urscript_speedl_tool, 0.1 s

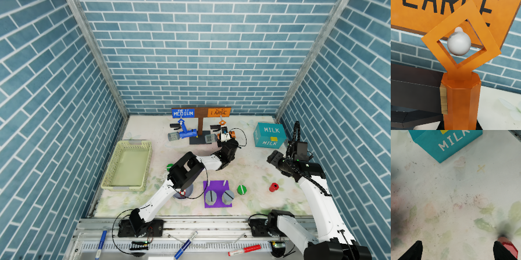R 401 700 385, 8 81 57, 80 29 -53, 72. L 178 748 617, -4 5 100, 97 -22 5, 23. Camera 883, 1 77 64, 100 -1 0

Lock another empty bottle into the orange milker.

speedl(in_tool([0.000, 0.000, 0.000, 0.00, 0.00, 0.00]), a=5) # right
rq_move(60) # right
speedl(in_tool([0.000, -0.002, 0.005, 0.00, 0.00, 0.00]), a=5) # left
rq_move(255) # left
